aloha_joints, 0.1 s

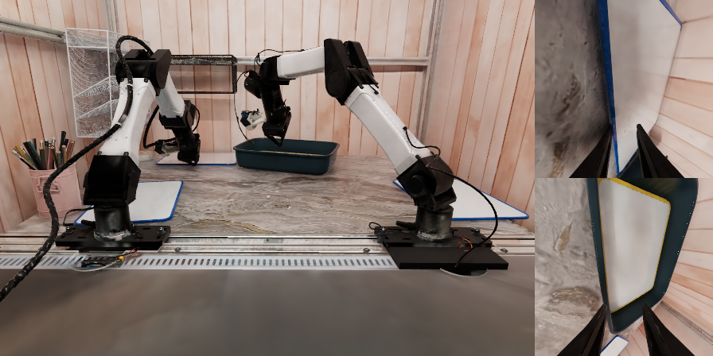R joints 39 138 132 -63 30 -38, 478 -31 121, 53 -19 -82, 78 -26 57, 48. L joints -3 134 91 -2 0 -92, 595 280 22, 70 -1 -71, 71 0 70, 34. Camera -591 5 314, 96 1 -29, 1 -100 0
[-0.047, 2.332, 1.593, -0.041, -0.008, -1.613, 0.36, 0.680, 2.417, 2.302, -1.104, 0.515, -0.670, 0.51]

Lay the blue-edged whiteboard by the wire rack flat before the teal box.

[-0.047, 2.318, 1.457, 0.360, -0.016, -1.599, 0.36, 0.680, 2.417, 2.302, -1.104, 0.515, -0.670, 0.51]
